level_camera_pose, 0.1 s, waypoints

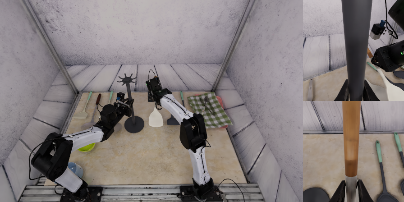R 26 705 676, 0 70 71, 100 0 1, 16. L -124 641 580, 48 3 88, 88 -1 -48, 19. Camera 891, 0 74 67, 100 0 0
R506676419500570571600500501016 L469660395548503588588499452019

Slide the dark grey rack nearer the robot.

R506676419500570571600500501011 L469655389548503588588500452000
